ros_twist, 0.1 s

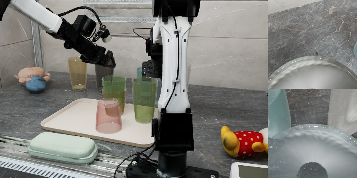R 449 -177 106, 75 9 -66, 14 -99 1, 91. L 501 80 137, 74 -28 -61, -36 -93 -1, 82. Camera -551 -403 403, 90 31 -31, 32 -95 0

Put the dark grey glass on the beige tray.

right_twist: {linear: {x: 0.000, y: 0.000, z: 0.000}, angular: {x: 0.00, y: 0.00, z: 0.00}}
right_gripper: {position: 0.092}
left_twist: {linear: {x: -0.150, y: 0.000, z: 0.023}, angular: {x: 0.00, y: -0.03, z: -0.24}}
left_gripper: {position: 0.042}
